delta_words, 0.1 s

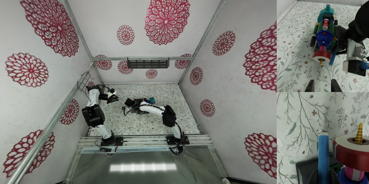R -56 774 430, -16 88 44, -6 -46 89, 14. L -206 637 454, 85 49 17, 19 1 -98, 23. Camera 878, 0 76 65, 100 0 0

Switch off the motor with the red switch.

R left 3 up 9 away 12 tipaway 1 tipleft 1 close 14 L right 0 close 1
